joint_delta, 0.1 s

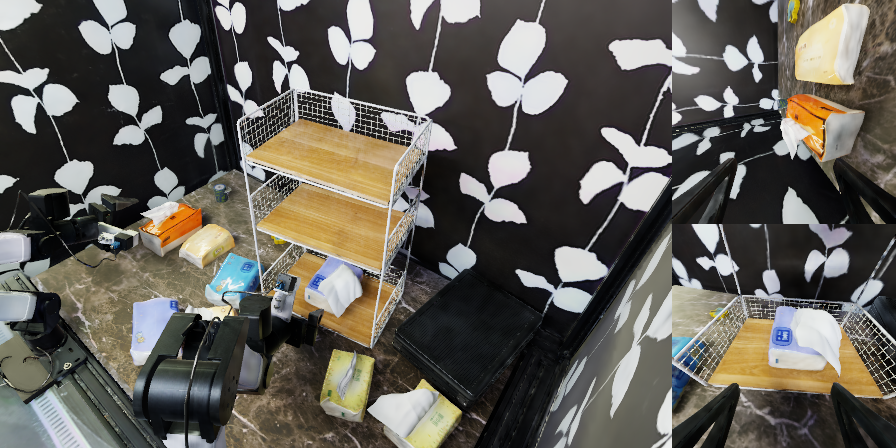R joints 37 105 35 50 19 6, 393 -92 85, 91 23 -34, 25 -97 3, 95. L joints 32 51 16 10 28 102, 286 396 147, 93 5 -37, -37 -2 -93, 95. Camera 7 -513 800, 59 49 -64, 64 -77 0

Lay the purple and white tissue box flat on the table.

R499506512507517509501 L500500500500500500501
